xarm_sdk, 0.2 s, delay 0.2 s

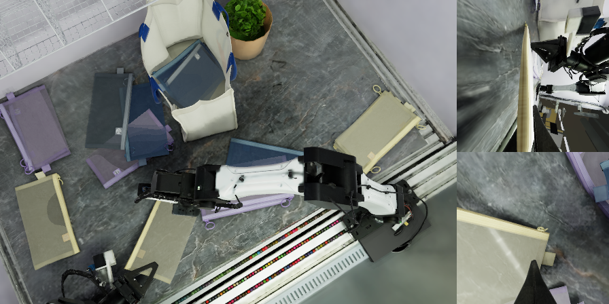R 288 130 22, 21 31 -93, 83 -55 1, 0. L 163 263 55, 25 -93 -26, 9 -24 97, 6. Camera 102 87 1010, 22 -13 -97, -51 -86 0
right.set_servo_cartesian([287.6, 129.9, 22.0, 179.6, -22.3, 56.7])
right.set_gripper_position(0)
left.set_servo_cartesian([163.4, 262.9, 55.1, 104.9, 1.3, 15.6])
left.set_gripper_position(52)

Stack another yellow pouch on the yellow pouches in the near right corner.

right.set_servo_cartesian([287.8, 130.0, 23.4, 179.5, -22.4, 56.7])
left.set_servo_cartesian([163.3, 262.8, 55.6, 104.8, 2.3, 15.9])
left.set_gripper_position(0)
